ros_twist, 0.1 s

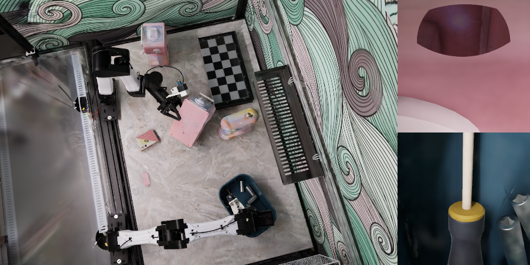R 530 -290 40, 14 3 -99, 89 43 14, 33. L 317 159 110, 59 -79 -14, -43 -46 77, 46. Camera 343 -236 1417, 3 23 -97, 99 -13 0

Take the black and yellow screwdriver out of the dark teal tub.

right_twist: {linear: {x: 0.001, y: -0.002, z: -0.038}, angular: {x: -0.07, y: 0.06, z: -0.03}}
right_gripper: {position: 0.034}
left_twist: {linear: {x: 0.000, y: 0.000, z: 0.000}, angular: {x: 0.00, y: 0.00, z: 0.00}}
left_gripper: {position: 0.001}
